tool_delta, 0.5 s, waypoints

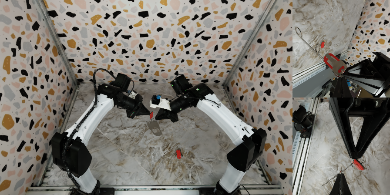R 69 623 397, -70 71 -9, -3 9 99, 2. L 22 612 419, 80 60 -1, 57 -76 30, 2. Camera 875, 2 77 64, 100 -2 0

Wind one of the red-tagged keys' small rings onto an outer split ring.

R500500500500500500498 L492497512497497495498
